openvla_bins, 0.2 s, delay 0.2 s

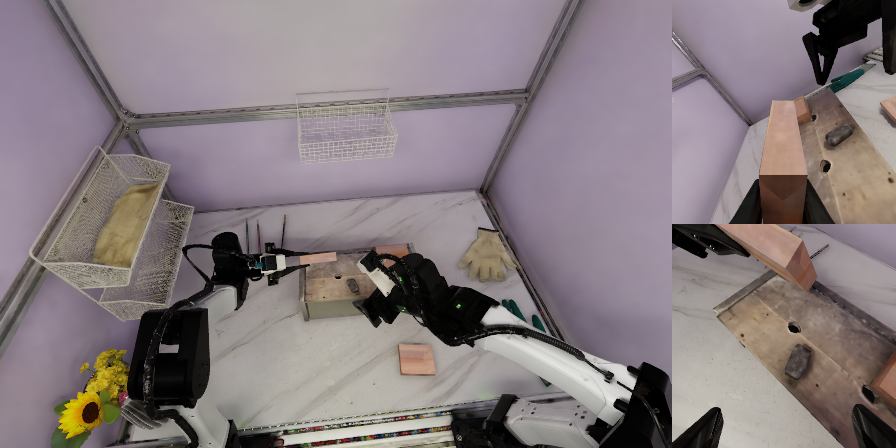R 78 155 733, -57 3 82, 64 -60 47, 87. L -79 89 779, 99 -10 10, 11 99 -10, 20. Camera 882, -2 -63 -78

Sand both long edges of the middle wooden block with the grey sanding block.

120 132 140 137 140 150 244 128 133 135 122 129 129 0
